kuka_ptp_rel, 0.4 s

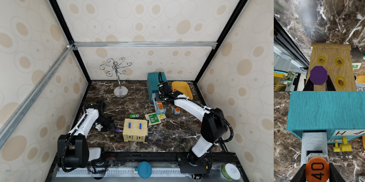R joints 30 99 77 -30 15 21, 418 -115 165, 65 8 -76, 8 -100 -3, 36. L joints -2 74 50 -74 31 -85, 161 217 119, -13 -51 -85, 99 -9 -10, 17. Camera -137 68 883, 65 0 -76, 0 -100 1

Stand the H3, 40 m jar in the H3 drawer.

R: PTP_REL {A1 0.13, A2 2.17, A3 3.82, A4 -1.46, A5 -0.31, A6 0.37}
R: GRIP(24.8)
L: GRIP(0.0)
